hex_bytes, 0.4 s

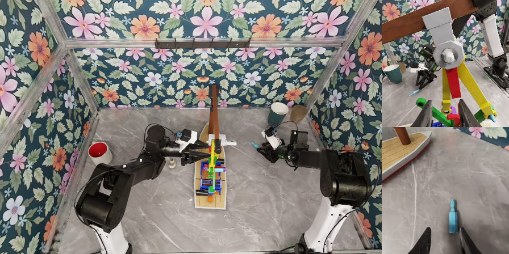R 328 858 570, -56 58 59, 73 1 68, 36. L 56 666 430, 100 1 -5, -5 9 -99, 35. Camera 900, 0 78 63, 100 0 0

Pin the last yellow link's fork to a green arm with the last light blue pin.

7FF7F77FE7FD8027FA9C67FD7FC8018008008009E0
